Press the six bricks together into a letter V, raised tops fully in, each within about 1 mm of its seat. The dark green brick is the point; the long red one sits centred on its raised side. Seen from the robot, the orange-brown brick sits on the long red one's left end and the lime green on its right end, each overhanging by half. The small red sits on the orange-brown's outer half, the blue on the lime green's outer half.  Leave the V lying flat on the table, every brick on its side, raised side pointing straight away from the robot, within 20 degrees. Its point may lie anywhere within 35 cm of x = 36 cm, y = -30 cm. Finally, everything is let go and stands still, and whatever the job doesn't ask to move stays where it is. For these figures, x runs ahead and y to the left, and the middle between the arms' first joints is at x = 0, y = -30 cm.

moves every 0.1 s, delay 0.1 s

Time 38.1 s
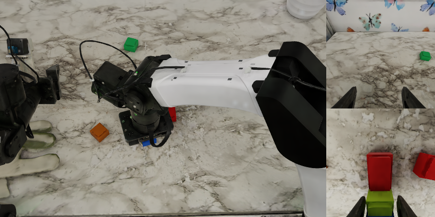C558 R488666337497599515596499529048 L429645369501537593600500499062

R499478502 L525521485475493501500
R498473502 L525517486477493501500
R496459503502501503500 L524516486478493501500
R496448503503501503500 L523520484477493502500
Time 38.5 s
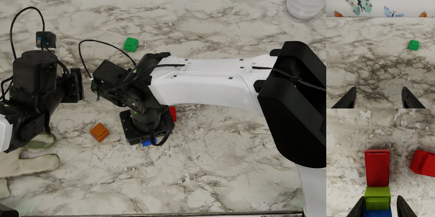C558 R488664336499599514595497530048 L441647367501554584600499500062

R498440502503501503500 L525520483476494502500
R511444495503501503500 L528517483476494502500
R526453488502500502500 L529515483476494502500
R534465484 L526514483478495503500
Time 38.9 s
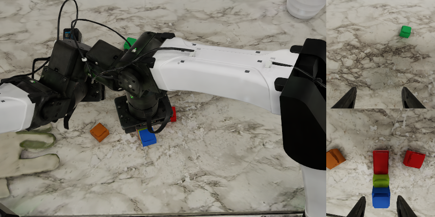C558 R488652337497599515596498530048 L454650365501569572600498501062

R539477489 L524515481478495503500
R542487495 L522515481478495503500
R545492500 L525514481478496503500
R532491504502501503500 L517511483482497502500
